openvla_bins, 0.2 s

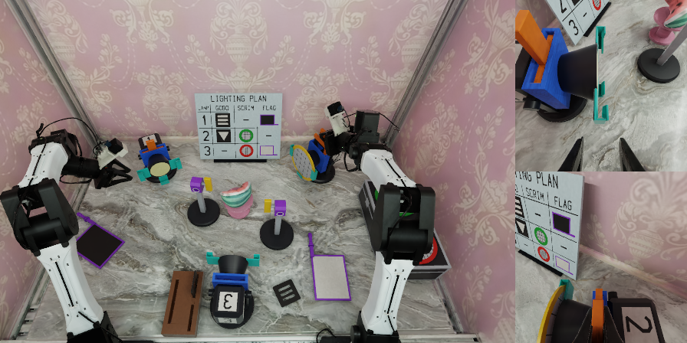R 210 -114 980, -44 -28 85, 87 -38 33, 8. L -407 8 959, 69 16 71, 44 70 -57, 32. Camera 879, 1 -63 -77

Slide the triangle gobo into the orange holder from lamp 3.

128 132 132 128 128 128 0 128 128 128 128 128 128 88
